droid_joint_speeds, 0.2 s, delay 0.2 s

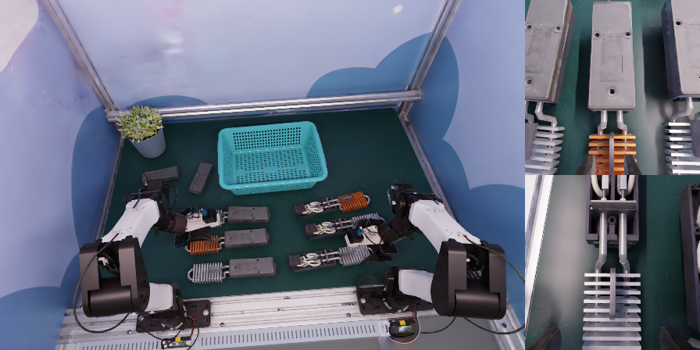R joints -8 66 33 -63 -30 -107, 132 -235 60, -5 52 -85, 99 11 1, 74. L joints 3 77 43 -56 40 94, 200 209 88, 2 -64 -77, -100 0 -2, 23. Camera -193 48 936, 57 -1 -82, -7 -100 -3

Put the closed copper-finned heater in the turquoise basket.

[0.00, 0.00, 0.00, 0.00, 0.00, 0.00, 0.18, -0.02, 0.03, -0.13, 0.22, 0.00, -0.02, 0.76]
